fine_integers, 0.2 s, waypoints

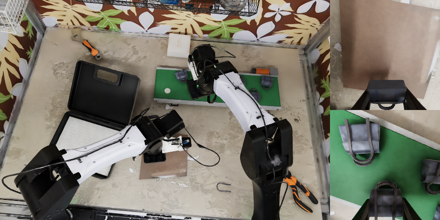R 471 -100 64, 25 11 -96, 39 -92 0, 44. L 237 30 54, 3 -7 -100, -98 -18 -1, 44. Camera 62 -3 875, 37 2 -93, 8 -100 1
47050,-10038,6391,-29971,-6091,-4181,4436,23743,2994,5390,23801,-19880,1055,4417

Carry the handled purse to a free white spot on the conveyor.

46944,-10139,6353,-30013,-6067,-4153,3412,23409,1944,3609,22972,-20550,887,3356
